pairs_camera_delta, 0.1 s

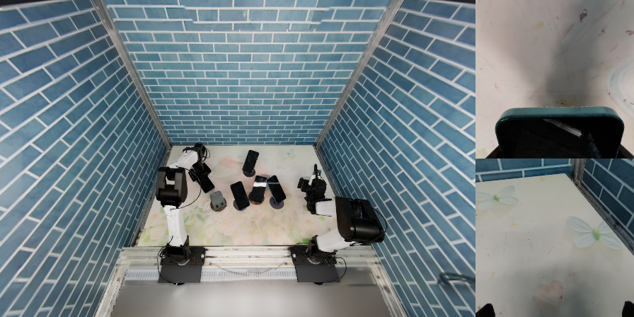R 434 132 920, 30 -39 87, 95 20 -24, 93. L -226 119 959, -3 61 79, 81 -45 38, 71. Camera 871, 0 -64 -77

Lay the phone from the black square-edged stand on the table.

R: position x=+0 y=+0 z=+0 | L: position x=-1 y=+22 z=+34 rotation rx=-0.5 ry=+0.4 rz=-0.8 grip=-13
